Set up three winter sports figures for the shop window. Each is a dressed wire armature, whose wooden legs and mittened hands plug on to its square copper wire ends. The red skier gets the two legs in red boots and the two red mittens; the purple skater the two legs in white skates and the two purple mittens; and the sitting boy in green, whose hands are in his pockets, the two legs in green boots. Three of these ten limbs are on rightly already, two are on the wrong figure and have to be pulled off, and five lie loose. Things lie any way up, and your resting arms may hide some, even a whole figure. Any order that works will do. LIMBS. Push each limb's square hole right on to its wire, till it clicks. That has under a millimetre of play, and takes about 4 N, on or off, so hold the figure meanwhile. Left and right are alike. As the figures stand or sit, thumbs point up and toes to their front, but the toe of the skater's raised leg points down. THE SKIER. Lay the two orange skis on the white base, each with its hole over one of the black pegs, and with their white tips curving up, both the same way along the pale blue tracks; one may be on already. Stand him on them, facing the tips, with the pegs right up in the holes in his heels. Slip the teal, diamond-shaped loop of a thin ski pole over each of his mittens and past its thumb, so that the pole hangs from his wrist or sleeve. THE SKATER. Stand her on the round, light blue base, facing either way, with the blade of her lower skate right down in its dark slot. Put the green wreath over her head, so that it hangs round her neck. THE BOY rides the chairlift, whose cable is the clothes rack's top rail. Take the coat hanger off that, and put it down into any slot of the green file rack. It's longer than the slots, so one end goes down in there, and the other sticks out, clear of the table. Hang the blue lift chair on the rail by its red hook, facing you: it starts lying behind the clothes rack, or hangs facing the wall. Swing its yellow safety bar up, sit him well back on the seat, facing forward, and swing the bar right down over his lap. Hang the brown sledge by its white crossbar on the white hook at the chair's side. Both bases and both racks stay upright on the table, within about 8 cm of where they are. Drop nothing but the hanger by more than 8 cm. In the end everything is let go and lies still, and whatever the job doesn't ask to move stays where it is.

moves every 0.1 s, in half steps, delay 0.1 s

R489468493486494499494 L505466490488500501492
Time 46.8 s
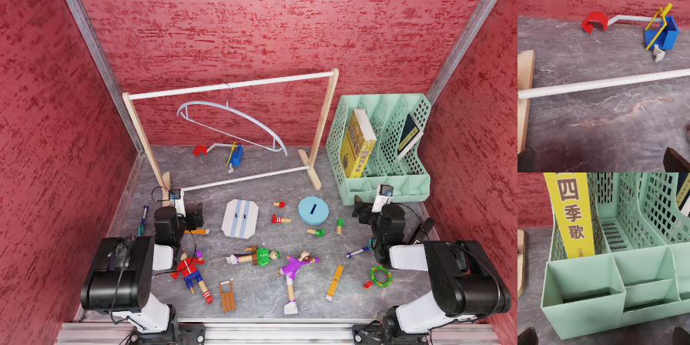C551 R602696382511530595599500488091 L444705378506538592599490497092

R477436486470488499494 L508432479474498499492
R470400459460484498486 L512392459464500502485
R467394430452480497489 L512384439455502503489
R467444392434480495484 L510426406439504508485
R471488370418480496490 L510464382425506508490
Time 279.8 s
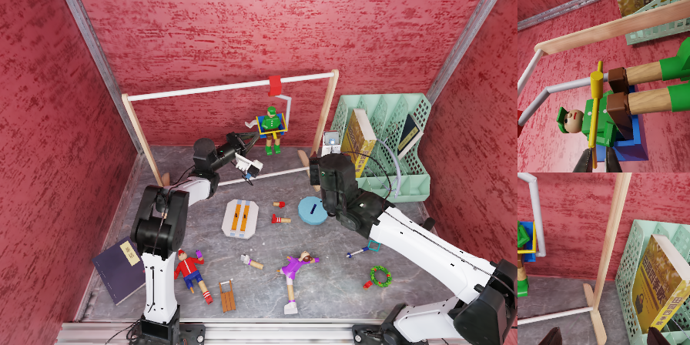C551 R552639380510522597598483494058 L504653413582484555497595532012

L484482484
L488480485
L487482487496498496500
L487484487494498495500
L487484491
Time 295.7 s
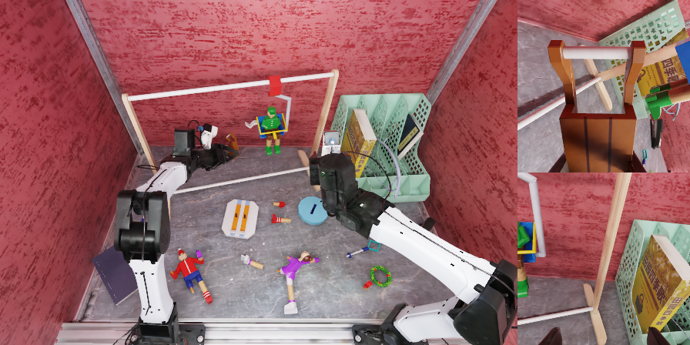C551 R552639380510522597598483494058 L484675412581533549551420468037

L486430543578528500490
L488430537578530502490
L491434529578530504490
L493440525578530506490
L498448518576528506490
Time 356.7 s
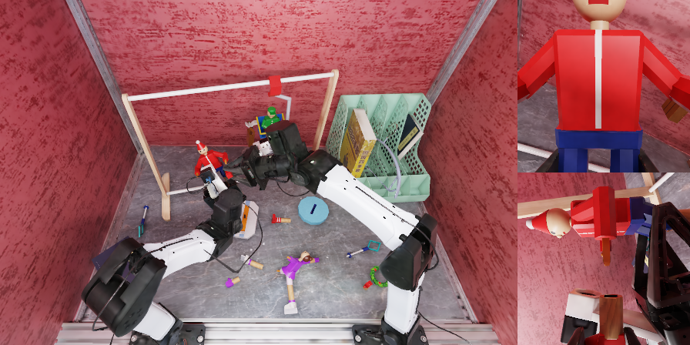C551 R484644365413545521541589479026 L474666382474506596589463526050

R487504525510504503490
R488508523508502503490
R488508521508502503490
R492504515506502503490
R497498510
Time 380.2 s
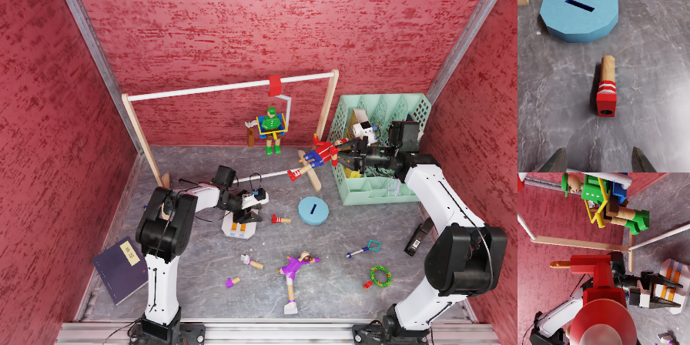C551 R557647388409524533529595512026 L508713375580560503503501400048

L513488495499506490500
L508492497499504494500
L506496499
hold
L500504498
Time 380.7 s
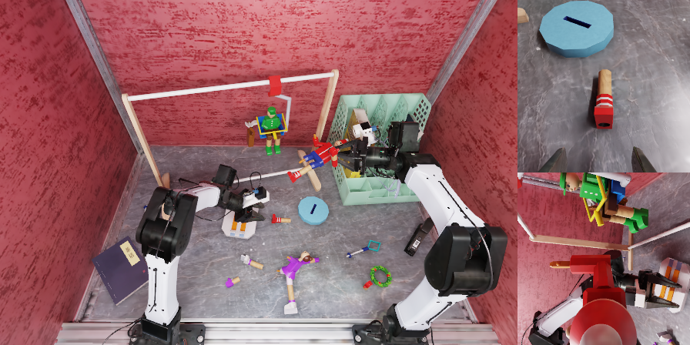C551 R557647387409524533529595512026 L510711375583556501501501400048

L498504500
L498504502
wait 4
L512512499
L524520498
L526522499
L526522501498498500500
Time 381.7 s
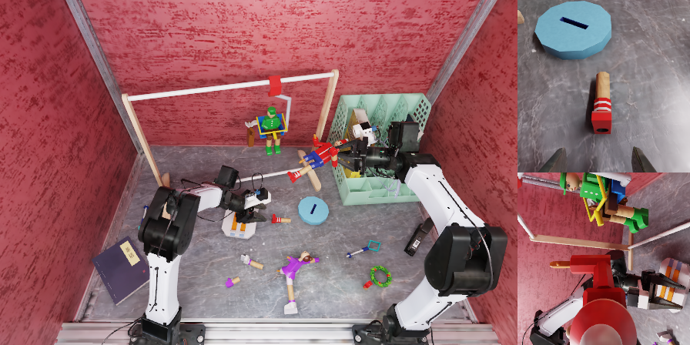C551 R557647387409524533529595512026 L513713374583556500499501400048

L520520504
L517520506
L514516505
L514516505
L514516505
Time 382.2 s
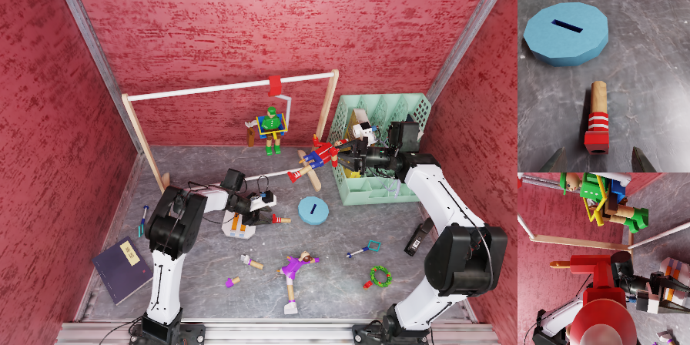C551 R557647387409524533529595512026 L517715374583555499498501400048

L514516505
L514516505
L509512507
L503510506
L501508508
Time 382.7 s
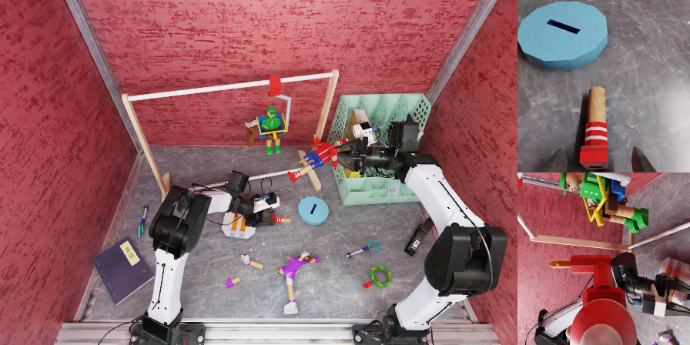C551 R557647387409524533529595512026 L520717374583555498498500400048

L499506508
L499506506
L499506506
L500506504
L500504502
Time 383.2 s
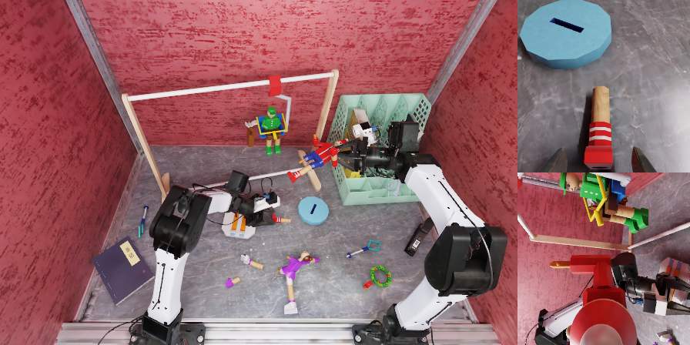C551 R557647387409524533529595512026 L520717375583556500500501400048

L498504500
hold
L498504498
L498502496
L498502496
L498502496
L498502496
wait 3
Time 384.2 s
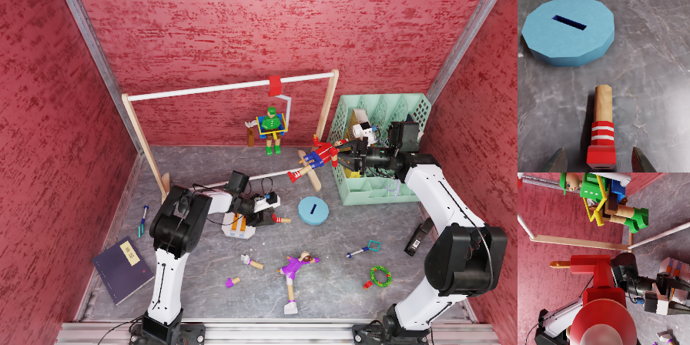C551 R557647387409524533529595512026 L520718375583556501501500400048

hold
hold
hold
L500498500500502500460
L500498500500502500460
L500498500500502500473
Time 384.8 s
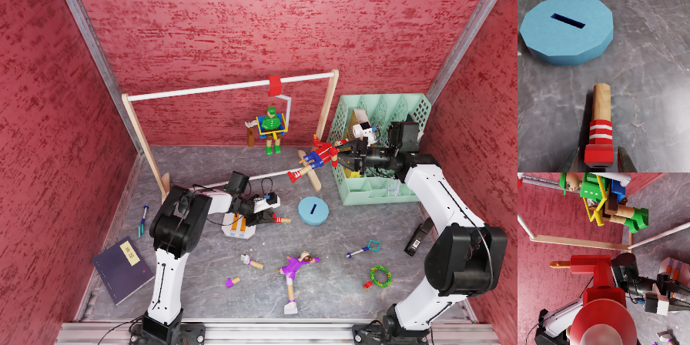C551 R557647387409524533529595512026 L519718374583556500500500400022

L500498500500502500484
L502498500500502500484
L502498500500502500484
hold
hold
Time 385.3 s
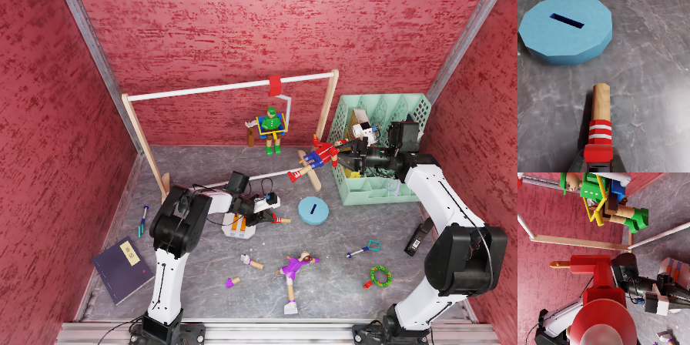C551 R557647387409524533529595512026 L519718374583556500500500400016

hold
hold
hold
hold
R515508489495508506490 L500474502
R532518479489514509490 L500450502
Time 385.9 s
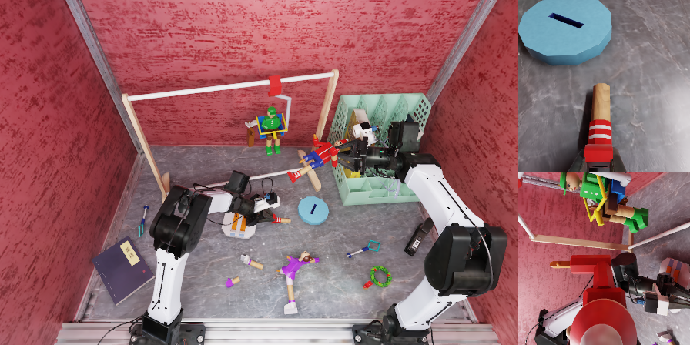C551 R557647387409524533529595512026 L519718374582557499500499400016

R543532474481518512490 L501422506502496498490
R545532476478520516490 L503396510504494496490
R536526484482518516490 L505384513505492494490
R531536489482518514490 L506376521503486490490
R533542495485516512490 L508380521499482490490
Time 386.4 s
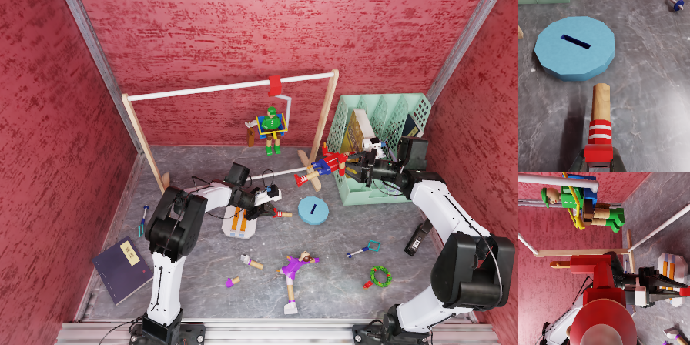C551 R564655384411522540522597496026 L520708376583556501501500400016

R536548498487518511490 L508386519495478487490
R528536499491514507490 L510382519491478485490
R519520496496510504490 L510376517490478483490
R510504497 L512370517490478481490
R507502495 L511366511490480479490
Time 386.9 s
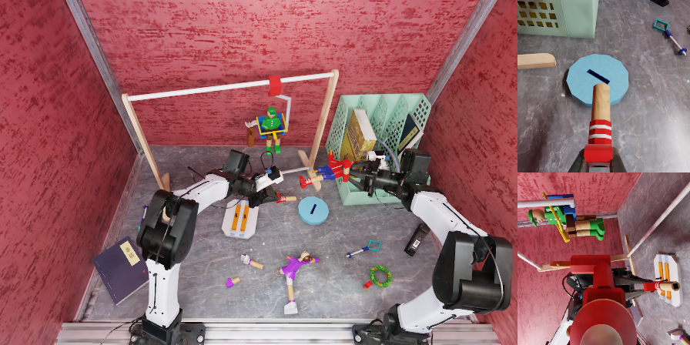C551 R569662384413521545516598486026 L522692381586551508512495401016

R507506495 L510364505488480479490
R505506492 L510364501488482477490
R505506492 L509368495490482477490
R505508492 L509378489494484479490
R505506494 L509388489498486482490
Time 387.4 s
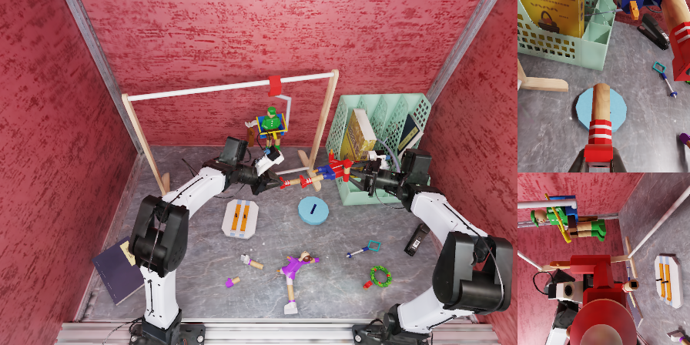C551 R569662384414520546516598487026 L523675383589544514523484404016

R502502498 L509396493502488482490
L504412496506490484490
L507434495507492489490
L511450489509494491490
L515460488511496493490
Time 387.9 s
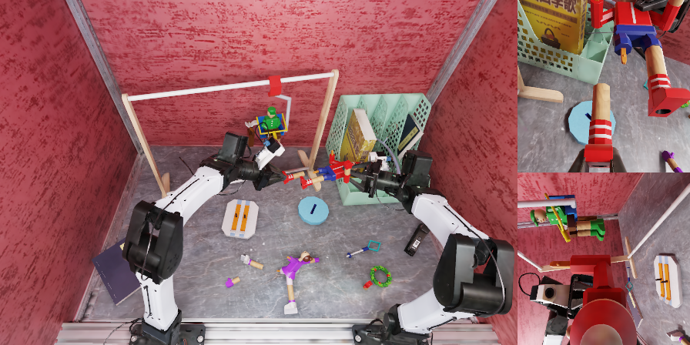C551 R570662383414520547516598487026 L525666381591539516526478406016

L514466485511496493490
L509472489511494495490
L505474490511494495490
L507472491511492495490
L505468492513492495490
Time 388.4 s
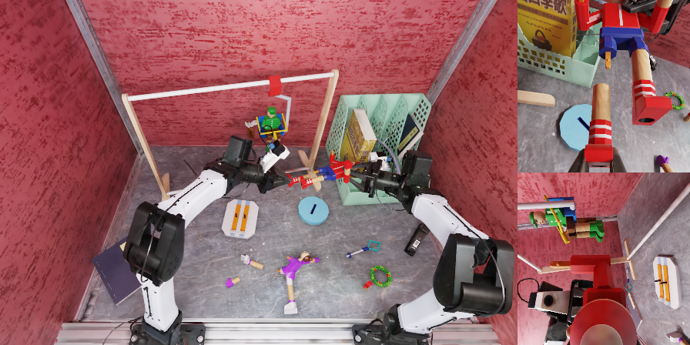C551 R570662383414521547516598486026 L528667379591539515525477406016

L501466494513492495490
L498462500513494495490
L494462501511494495490
L494464501511494495490
L494464501511494495490
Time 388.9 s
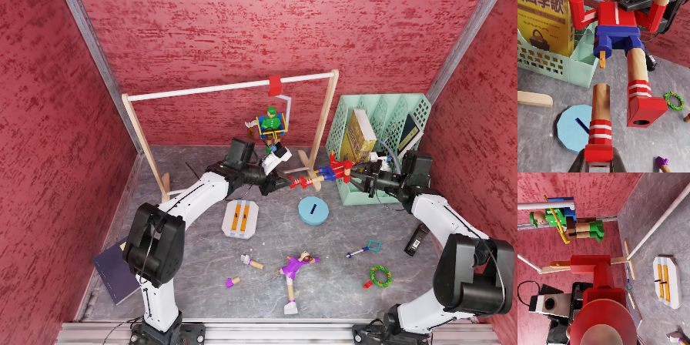C551 R570662383414521547516598486026 L529667378591538515525478406016

L496468500511494495490
L496480502506496497490
L500494502
L500506502
L500510502
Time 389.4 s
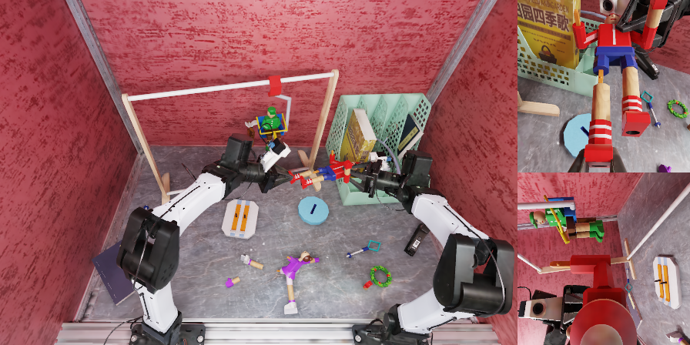C551 R570662383414521547516598486026 L529662378592535520527483405017

L500508500
L500508500
L500508500
L500506500
L500506500
L500506500
L502506500
L506506503
L508508505498502500490
L508508505
L508506505
L506502503
L506500503
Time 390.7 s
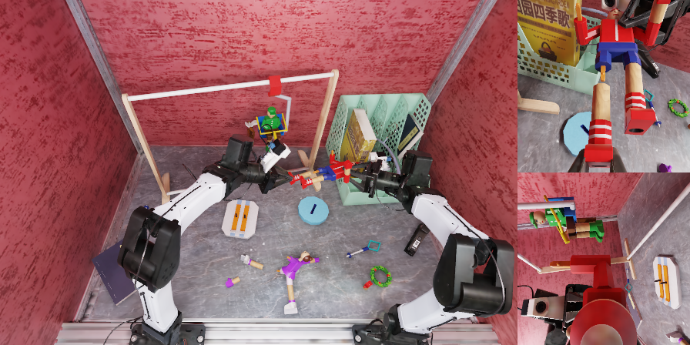C551 R570662383414521547516598486026 L529663378591536520527482406017

L506498503
L506500503
L506498503
L506496503
L504492500
L502488500
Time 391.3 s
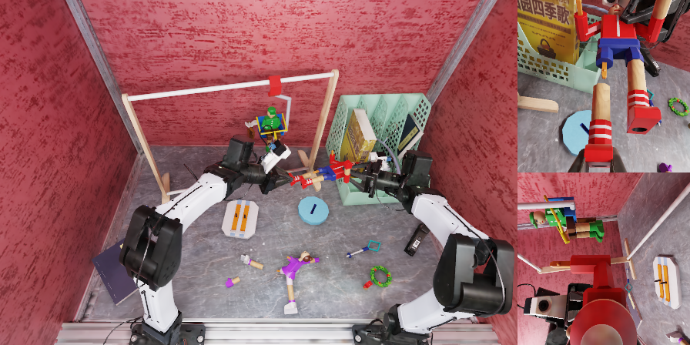C551 R570662383414521547516598486026 L529665378591536519527481406017

L502490500
L502492500
L500494500
hold
hold
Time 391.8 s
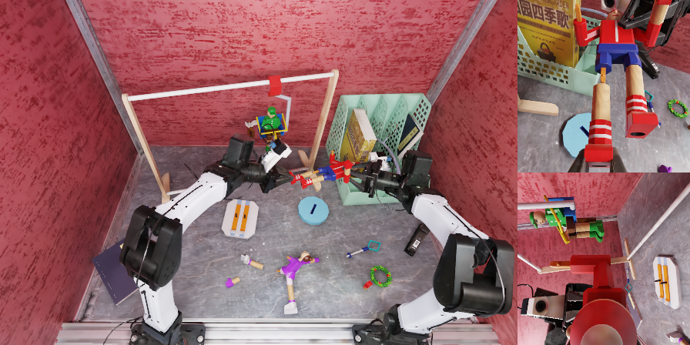C551 R570662383414521547516598486026 L530663378592535519527481405017

hold
L506498501
L512498503
L516496504
L514502505
L508506505
L506506505
L504506502
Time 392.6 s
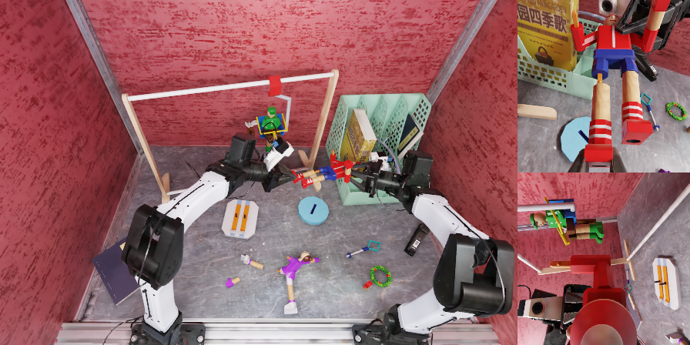C551 R571662383415521548516598486026 L531662379592535518526481405017

L504504502
L504506502
L504504502
L504504502
L502504502
L502504500
R496498496
R498498496
R498498496
R496498496
R496498496 L498506502498502500490
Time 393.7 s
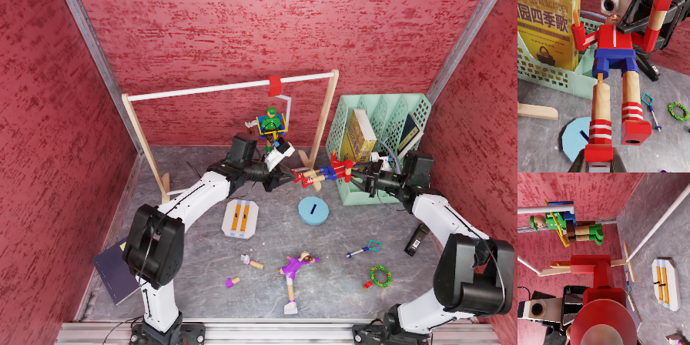C551 R571662383415521548516598486026 L532663379592535519527482405017

L489504507
L489504505
L490504503
L490504501
L490504501
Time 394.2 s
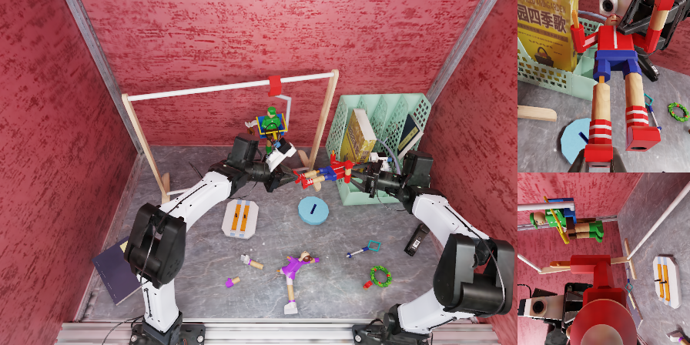C551 R570663383414521547516598486026 L533663379592535518526482405017

L490504499
L492504499
L492504499
L494504499
R504500502 L494504499
L496502500
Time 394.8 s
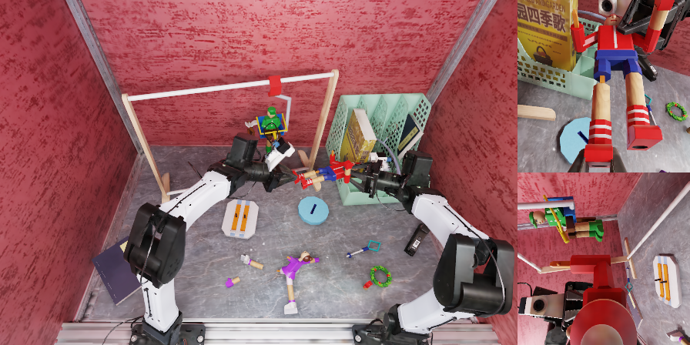C551 R570663383414521547516598486026 L532663379592535517525481405017

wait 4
L502500498
L502498496498496502490
L502498496
L502498496
L502498496
L502498498
hold
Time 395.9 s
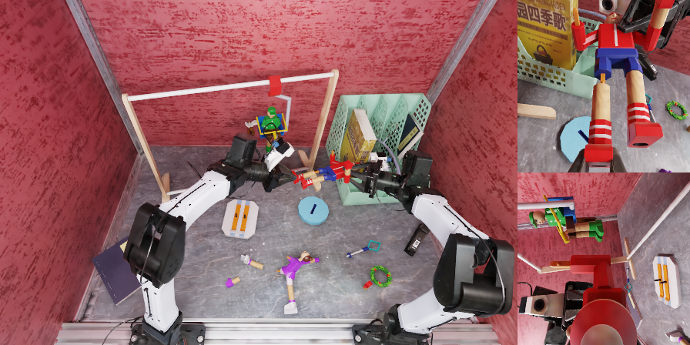C551 R570663383414521547516598486026 L532663379592535517525481405017

hold
L500496498
L500496498
L500494498
L500496498
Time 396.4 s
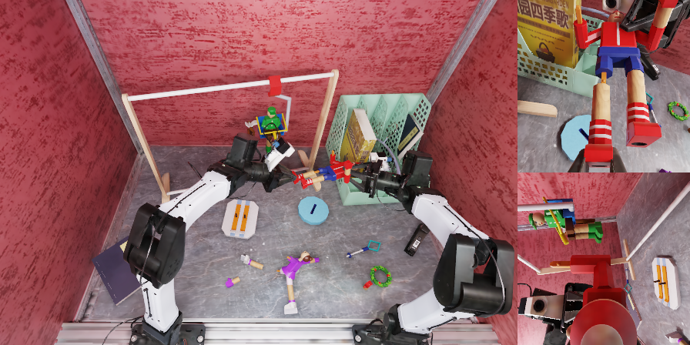C551 R570663383415521548516598486026 L532664379591536519527480406017

L500496498
L500496498
L500496500
L508496503
L516496506502504496490
R494498495500496502490 L527492507504504496490
R489498493498494504490 L537488510504504496490
R483498488498492504490 L539484510507506495490
R479500486496492504490 L535490512507506495490
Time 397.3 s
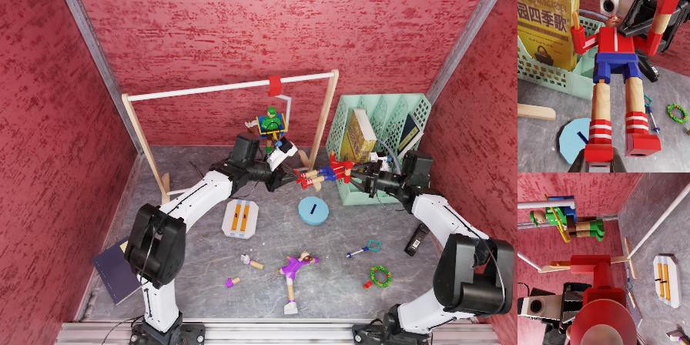C551 R570662383414520547516598487026 L534662379591536519527480406017

R476502481495490506490 L531488509509506493490
R470502479493488505490 L531486507509506493490
R472504479493488505490 L529486509509506493490
R472502479493488505490 L527486509509508493490
R478504484494492503490 L523492508509506493490
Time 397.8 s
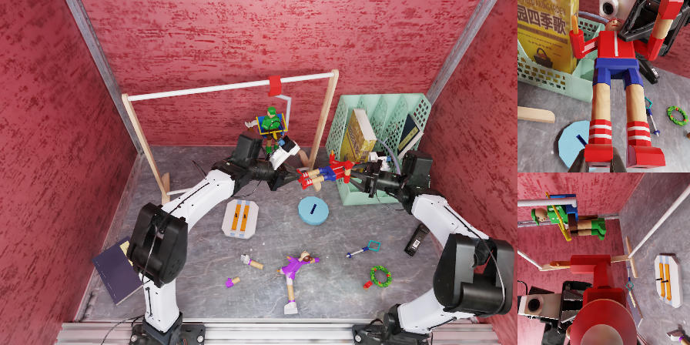C551 R570662383414520546516598488026 L535662379591536519527480406017

R485504488494494503490 L519496508507506495490
R489504491494496501490 L517500510507506495490
R492504495496498502490 L515502510504504496490
R498504498496500502490 L511506509504504496490
R502504502496502500490 L507508509502504496490
R506504505496504500490 L505510511
R506504505 L505510509
R504504502 L507510509
R502504502 L510510505
R502504502 L509510507
R504504502 L509510507
R504504502 L509510507
R502504502 L510510505
R502504502 L508508503
L504506500
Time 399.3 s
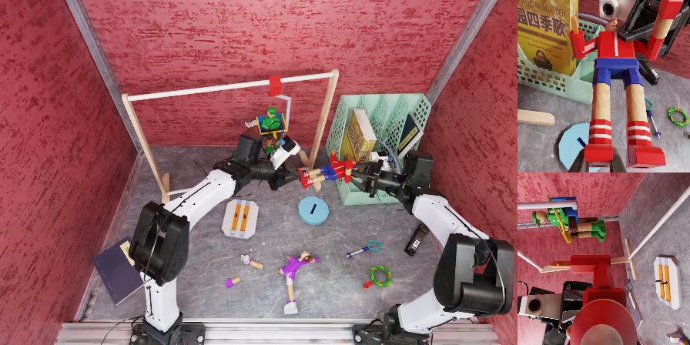C551 R571662383414520548516598487026 L536662380592535518526481405017

L502504498
hold
hold
hold
hold
